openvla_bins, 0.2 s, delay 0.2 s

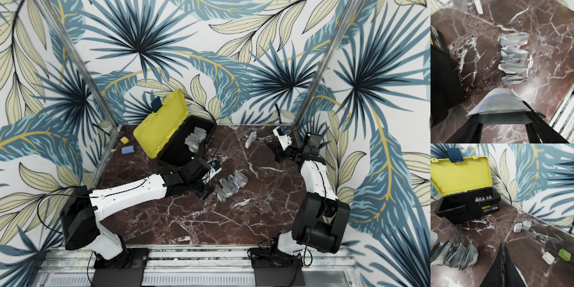R 237 5 841, -62 -30 72, 74 -52 42, 0. L -29 176 803, 43 23 87, 65 59 -47, 57. Camera 894, 0 -62 -78

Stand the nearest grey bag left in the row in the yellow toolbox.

128 128 128 128 128 128 0 115 94 129 127 119 118 110
